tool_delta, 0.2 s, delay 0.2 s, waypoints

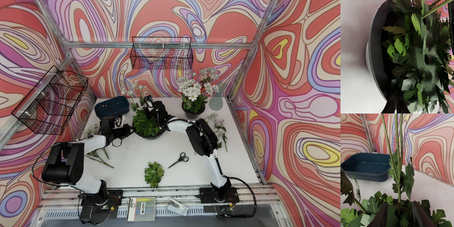R -152 698 636, -63 28 73, 76 3 65, 31. L -222 767 504, 63 54 56, 67 -74 -4, 4. Camera 857, 1 77 64, 100 -1 0

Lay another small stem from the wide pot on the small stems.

R496499516500497501499 L483484502508494493499
